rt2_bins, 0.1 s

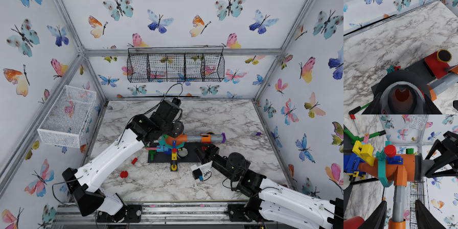R 218 -53 238, 69 72 -13, 12 6 99, 46. L 301 49 304, 61 -34 -71, -48 -88 0, 52. Camera -114 60 881, 63 0 -77, -1 -100 0

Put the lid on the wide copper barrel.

0 128 128 128 128 128 128 127 129 127 128 128 128 128 145
